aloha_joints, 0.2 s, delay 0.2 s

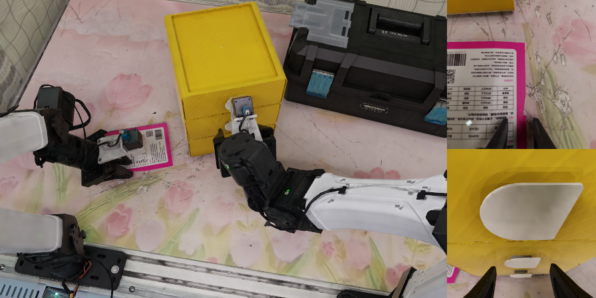R joints 65 93 45 16 39 21, 269 29 119, 84 33 -43, 37 -93 1, 61. L joints 14 76 28 -36 33 83, 201 256 17, 21 -54 -82, -94 -33 -3, 28. Camera -107 0 744, 47 7 -88, 16 -99 1
[0.240, 1.329, 0.491, -0.632, 0.580, 1.455, 0.30, 1.138, 1.629, 0.789, 0.275, 0.678, 0.362, 0.66]

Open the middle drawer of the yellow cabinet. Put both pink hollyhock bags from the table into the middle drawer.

[0.243, 1.327, 0.490, -0.660, 0.574, 1.458, 0.17, 1.138, 1.629, 0.789, 0.275, 0.678, 0.362, 0.67]
